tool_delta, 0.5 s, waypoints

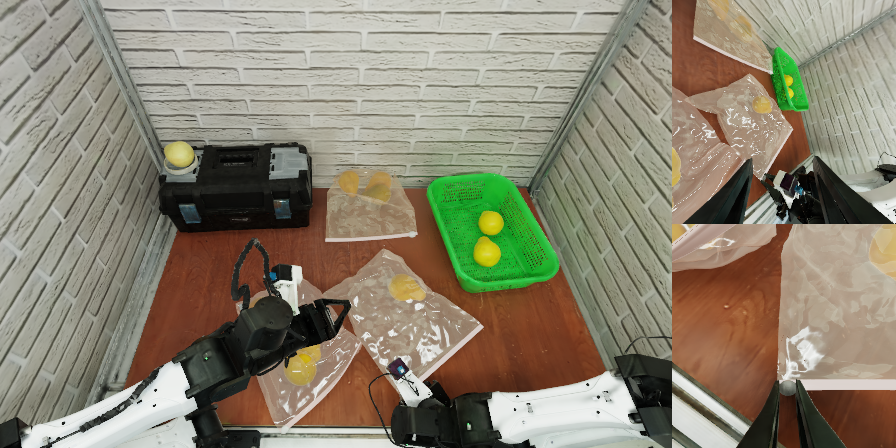R 153 852 224, -25 80 55, 80 -15 58, 16. L -4 646 320, 69 40 61, 60 -79 -16, 61. Camera 887, 0 77 63, 100 0 0

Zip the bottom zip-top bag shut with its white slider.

R491502513499502503518 L502503500500499502499
